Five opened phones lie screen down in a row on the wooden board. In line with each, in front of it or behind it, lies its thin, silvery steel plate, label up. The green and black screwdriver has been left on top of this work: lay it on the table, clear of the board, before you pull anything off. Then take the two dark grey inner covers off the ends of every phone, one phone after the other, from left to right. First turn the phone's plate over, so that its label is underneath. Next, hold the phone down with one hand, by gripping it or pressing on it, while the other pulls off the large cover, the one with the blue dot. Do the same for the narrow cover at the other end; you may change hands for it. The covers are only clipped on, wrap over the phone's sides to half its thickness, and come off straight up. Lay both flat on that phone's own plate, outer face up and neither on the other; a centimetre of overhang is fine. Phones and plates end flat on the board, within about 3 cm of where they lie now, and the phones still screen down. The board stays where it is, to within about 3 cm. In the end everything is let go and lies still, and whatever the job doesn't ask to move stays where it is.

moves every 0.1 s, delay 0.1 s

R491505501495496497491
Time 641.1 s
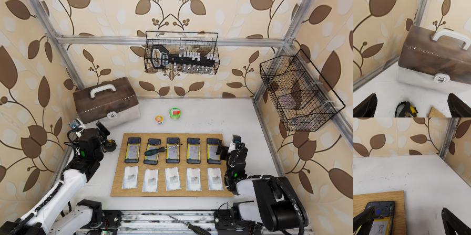C552 R569700362518527595598499481092 L402670363453530583580476554092

R482509503490491494491
R463518502480481486486
R448522501472472480491
R432524495465463473486
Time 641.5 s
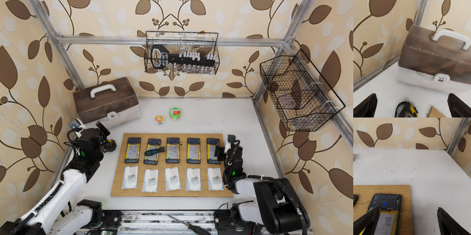C552 R562702363510536593599491492077 L402670363453530583580476554092

R424528488460457468491
R421523480459452464486
R422519475458449462491
R425514470459448462495
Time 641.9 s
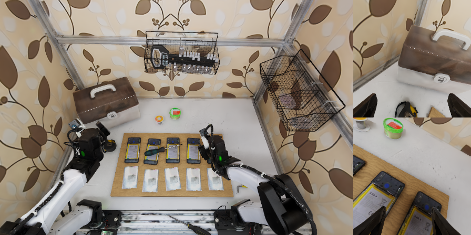C552 R535703364486562577586469541060 L402670363453530583580476554092

R427510467461446462500
R428507467465447465500
R430506467468447468500
R432505472474451473500
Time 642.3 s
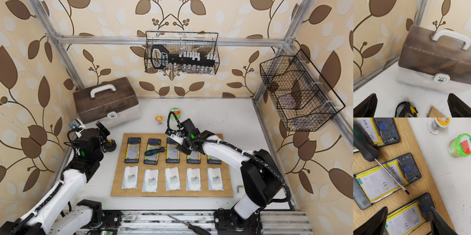C552 R505700362477586545540466585058 L402670363453530583580476554092

R433504476479453477500
R441505480485460483500
R447505484489466487500
R466504488494476491500
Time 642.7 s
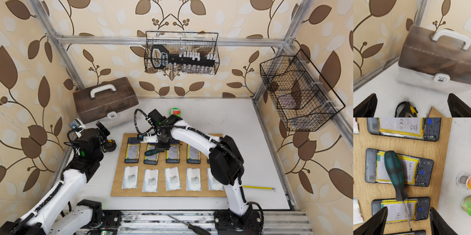C552 R478699361478595524493474596058 L402670363453530583580476554092

R478501494497485494500
R495503493497492495500
R501504494497495496500
R505507493496497496500
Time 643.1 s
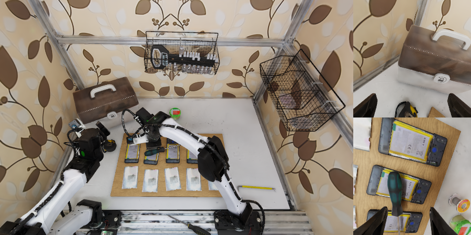C552 R468698361477595521478474594058 L402670363453530583580476554092

R505508493496497496500
R504507494496498496500
R504507494496498497500
R503506495497499497500
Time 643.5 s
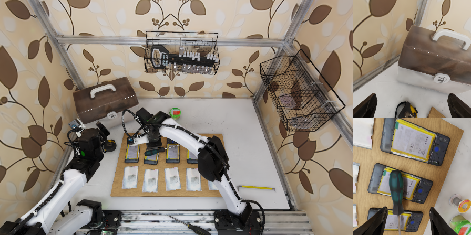C552 R469698360478596520476475594058 L402670363453530583580476554092

R502504496
R501502498
hold
hold
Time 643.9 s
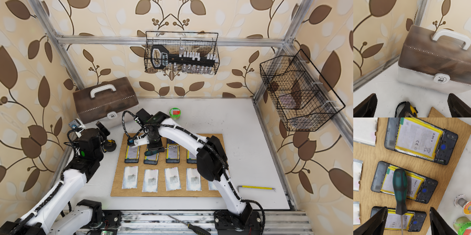C552 R470700359481597517475478594058 L402670363453530583580476554092

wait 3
R497501499501500502500
R496502499
R495506498501501503500
R496508498501501503500
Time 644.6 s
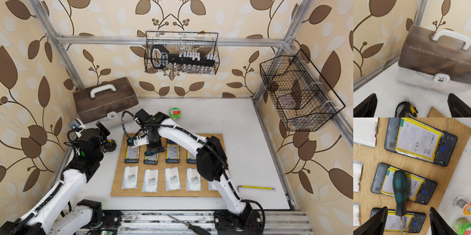C552 R469700359480596517475478594058 L402670363453530583580476554092

R498514499501502502500
R498514501502502503500
R498514502502502503500
R498515502502502503500
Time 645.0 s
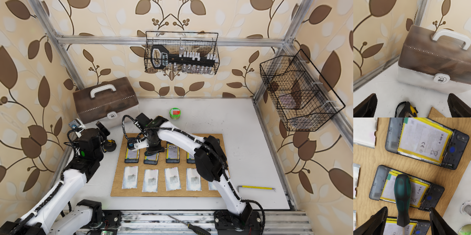C552 R469706358480597516474479594058 L402670363453530583580476554092

R498512503502502503500
R498513502502502503500
R499512501502502502500
R500512501
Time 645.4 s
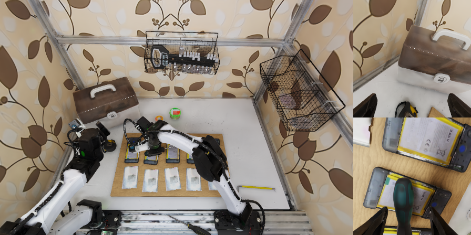C552 R469712358480597517474479594058 L402670363453530583580476554092

R500509501
R501508501
R502507500500502501500
R502507500
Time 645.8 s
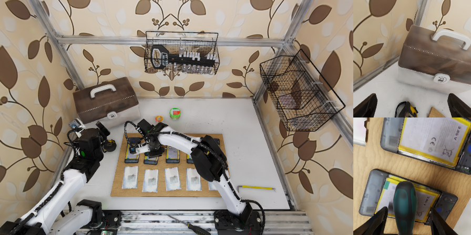C552 R469715357479596517474478594058 L402670363453530583580476554092

R502505500
R502505500
R503504499500502500495
R503503499500502500495
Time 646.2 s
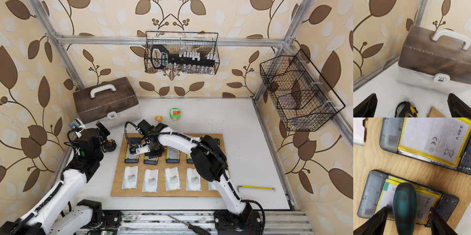C552 R469716358479596517474478594057 L402670363453530583580476554092

R503503499500502500490
R503503499499502500490
R502501500500502500490
R501499501500502501490
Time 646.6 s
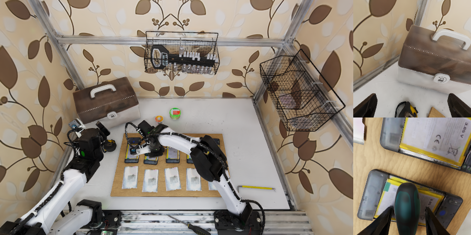C552 R469717357480596517475478594044 L402670363453530583580476554092

R501499501500501500490
R501499501500501500490
R501498501501500500490
R501498501501500500490
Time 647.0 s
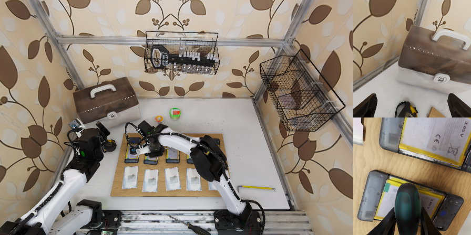C552 R469717357479596517476479595031 L402670363453530583580476554092

R501498501501500500490
R501498501501500500495
R501498501501500500495
R501498501500500500495
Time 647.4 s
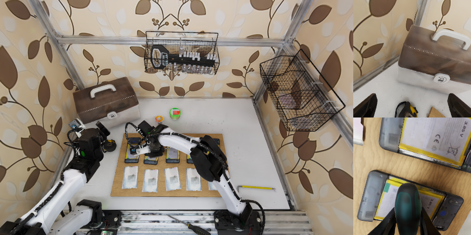C552 R469717357479596517476478595030 L402670363453530583580476554092

R501498501500500500505
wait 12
R499498500
R499498500
R499498501
R499498501
R499498501
R499498501
R499498501
hold
hold
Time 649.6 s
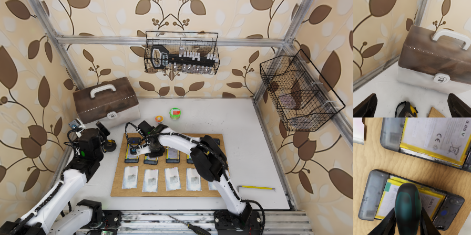C552 R469717357480597516476479595031 L402670363453530583580476554092

R499499501
R498499501
R498491501 L502504498498500500500
R498483501 L504509496497500499500
R500475501 L509516491494501497500
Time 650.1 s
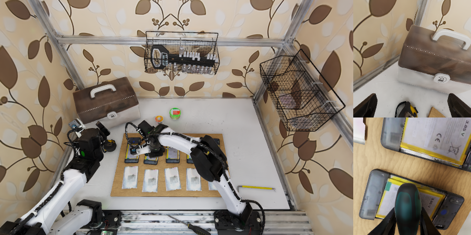C552 R469716357480597516476479595031 L402670363453530583580476554092

R502471500 L514522487492501496500
R513479502497500497500 L520527483490503496500
R522488504495500494500 L523529481490503496500
R538494517492501492500 L525532478488504497500
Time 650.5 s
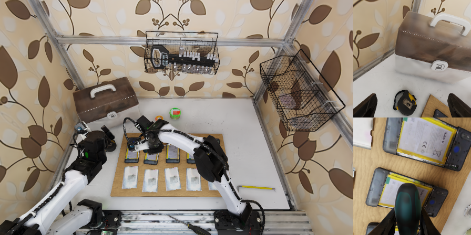C552 R469708358479596517476478594031 L408676360459538583582477552092

R551497528490501491500 L526533476487505497500
R560500543491503493500 L526534472486506498500
R564509549491503494500 L526534469486507499500
R567519549491503495500 L526535466485508501500
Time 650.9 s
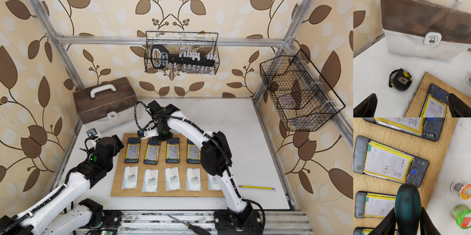C552 R483699372482597517481479596031 L419685354469550581587480545092

R565522549491502497500 L525535464485508502500
R562522552495501500500 L523533461485509503500
R559521556499500503500 L520532460485509504500
R555530553501500503500 L517531459485509505500
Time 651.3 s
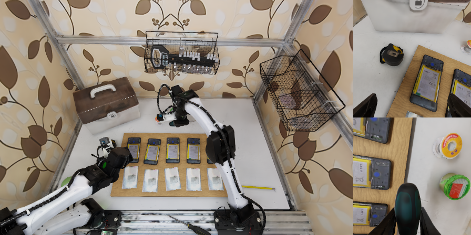C552 R504698393484597519489479597031 L431695344482561577593486533092

R550538551502500503500 L514529460486509506500
R537546537500499502500 L511526461487509506500
R526549529500499502500 L508524461488509506500
R510546517 L506520463489508505500
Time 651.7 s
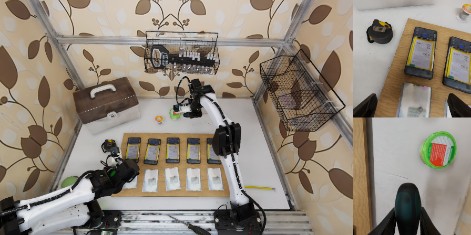C552 R523703409483595525495474596031 L440702333490570571598493520092

R499544511500498502500 L504519465489508506500
R494549503498497501500 L501515470491506505500
R495553497496498501500 L500513474493506505500
R496542494496498501500 L499508482496504504500
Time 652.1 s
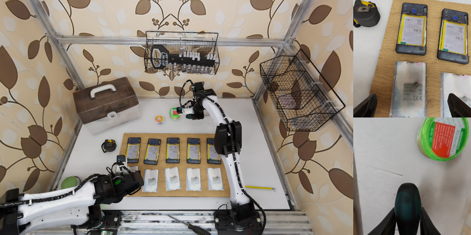C552 R526713412483595524495474597031 L445707323497576565600496509092

R496530494496498501500 L498505489498502503500
R495518497 L495503494499500503500
R495513498 L494502497
R495513497 L493502498499499503500
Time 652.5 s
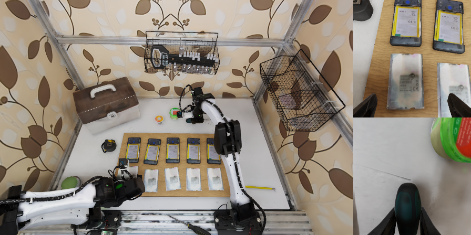C552 R526719410484596522494477597031 L446708320500577564600496505092

R495513497 L493502498499499503500
R495513497 L493502498499499503500
R495513496 L493502498499499503500
R496513496 L493501498499499503500
R497513496 L495501499
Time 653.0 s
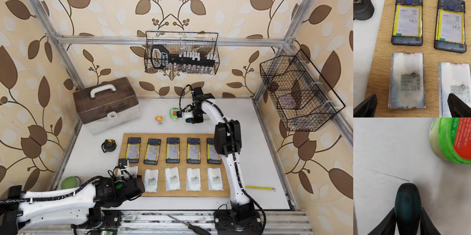C552 R526719411482596522494476597031 L446708320499577564600497506092

R498511496 L497500499
R499509497
R500509498
R501507498
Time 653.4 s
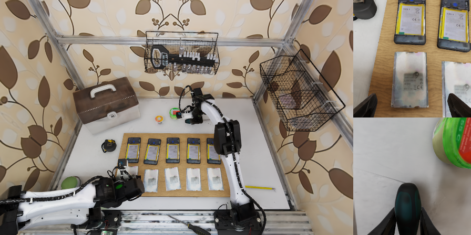C552 R525720410481596521493477597031 L445708319497578563600499506092

R501504499
hold
hold
hold
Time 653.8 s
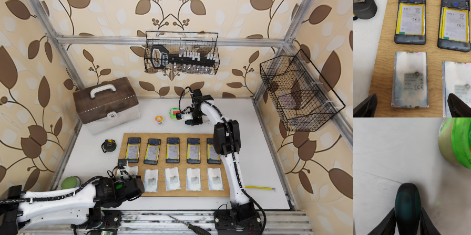C552 R525722410482596520493479597031 L445708319497578563600499506092

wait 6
R501499500500500500523
R501498500501500500523
R500498500500500500515
hold
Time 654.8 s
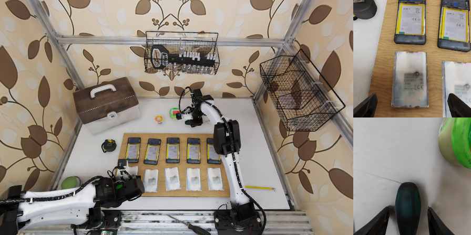C552 R525722410482596520493479597052 L445708319497578563600499506092

R501494499
R501490500499500499500
R500477500
R500464501
R498459496498506503509
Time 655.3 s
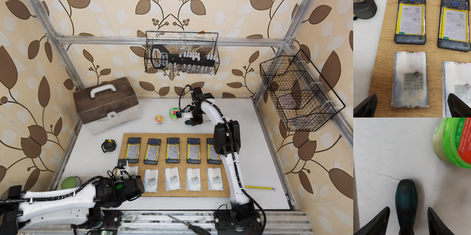C552 R525717411481596521493477597052 L445708319497578563600499506092

R496461490495512507509
R493472489491523514515
R489478495491533520510
R488481498490538523516
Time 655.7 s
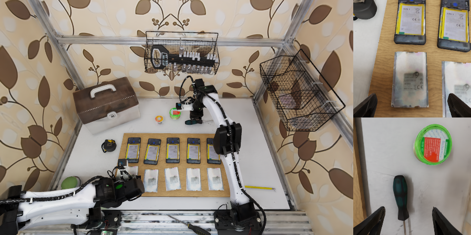C552 R523704411477594523506477597068 L445708319497578563600499506092

R487476501491540525511
R492475501494533519516
R497474502497525513510
R500477504500515508506
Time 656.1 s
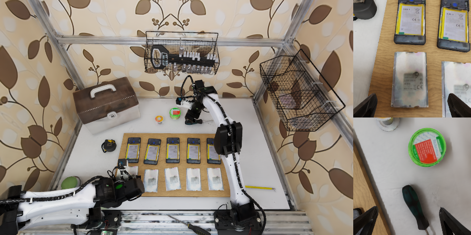C552 R520704408469593520539493592088 L445708319497578563600499506092

R502481505501510505500
R502484505502506504500
R502484505503504503500
R503484505503503503500
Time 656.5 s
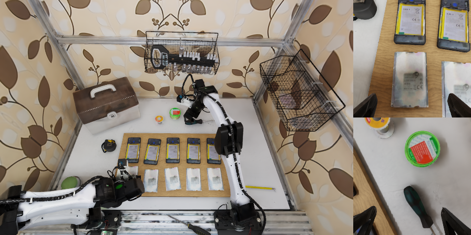C552 R519703408468593521547496588091 L445708319497578563600499506092

R502484504503503503500
R502484504503503503500
R501485504503502502500
R499488503503501501500
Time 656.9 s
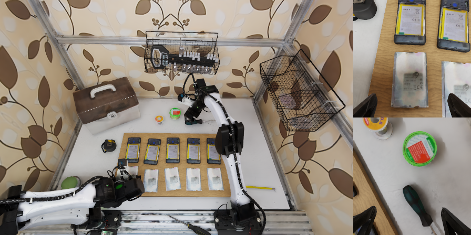C552 R520701409467592522549497587091 L445708319497577563600499506092

R498493502
hold
R499502499
R499504499
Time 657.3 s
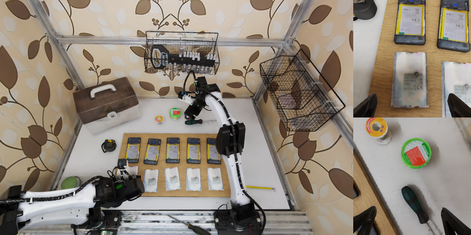C552 R520698410466591525550495586091 L445708319497577563600499506092

R499504499
R500503499
R500503499
R500503500
R500503500
R501503500
R501503500
R501503500
R500503500
R501503500
R501503500
R501503500
R500503499 L499503497497500501500
R500503499 L499506493495501501500
R500503500 L500510492494501500500
L502513492493500499500
L503519494495500498500
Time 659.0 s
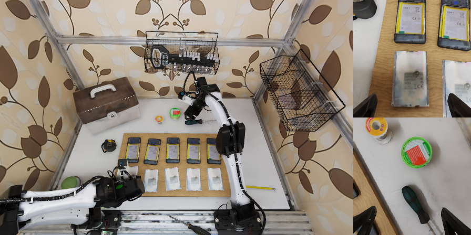C552 R520699409467591524550496586091 L445709319497578562600500506092

L503524495496500498500
L502527496497500498500
L501527496497500498500
L501523496497500498500
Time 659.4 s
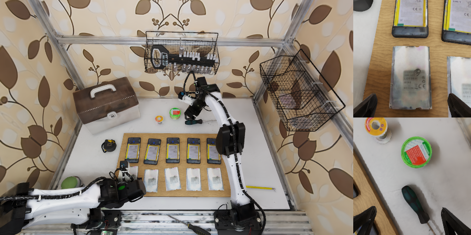C552 R520699410467591524550496586091 L445714318495579561600502506092

L501521496497500498500
L500519496497500498500
L499518496497500498500
L498517495497500499500
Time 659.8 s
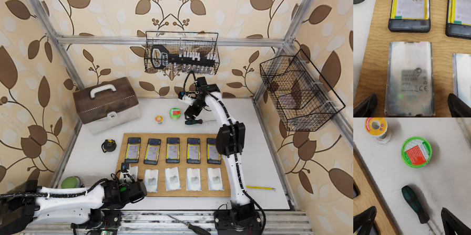C552 R520699410467591524550495586091 L445718318495579561600502506092

L497516494497500500500
L496513495497500500500
L496511495497500500500
L495511494496500500500
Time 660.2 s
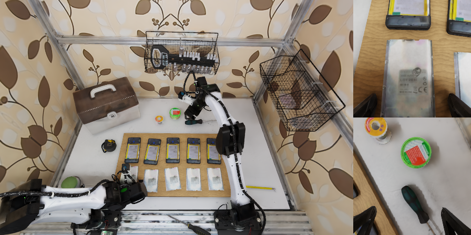C552 R520698410467591524550495586091 L445720318495579561600501506092

L494511494496500501500
L494511494496500501500
L494511494496500501500
L495511494496500501495
L495510493496501501495
L495510493495501501491
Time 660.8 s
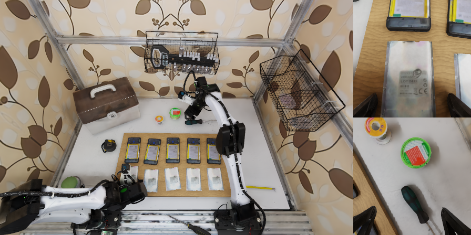C552 R520698410467591525550495586091 L445720319495578562600501506090

L495510493495501501491
L496510492494501501491
L497510492494501501491
L497510491494501501491
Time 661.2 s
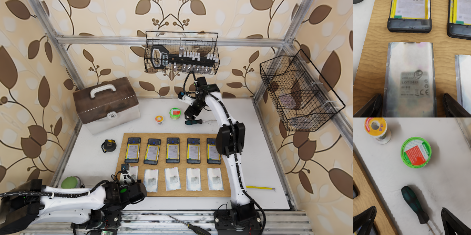C552 R520699410467591524550495586091 L445720319495577563600501506077

L497510491494501501491
L497509492494501500491
L497509492494500500491
L497510492494501501495
